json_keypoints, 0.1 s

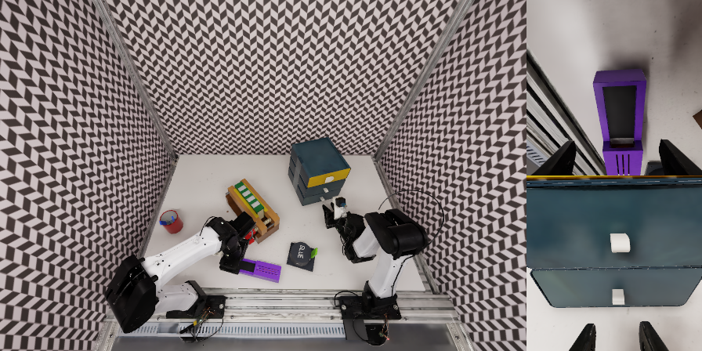R 377 -219 66, 93 27 -25, 28 -96 0, 37. L 136 159 85, -4 -11 -99, 96 -27 -1, 67. Camera -112 61 901, 62 1 -78, 1 -100 -1
{"right": {"points": [265.8, -251.0, 96.1, 369.6, -191.8, 65.9, 385.3, -246.3, 66.2]}, "left": {"points": [141.5, 171.9, 203.9, 178.4, 147.2, 84.2, 94.6, 170.9, 85.1]}}

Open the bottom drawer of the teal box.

{"right": {"points": [258.1, -254.8, 79.6, 359.0, -196.7, 39.4, 374.4, -250.4, 39.2]}, "left": {"points": [141.5, 172.0, 203.7, 178.8, 147.2, 83.9, 94.1, 171.2, 85.0]}}
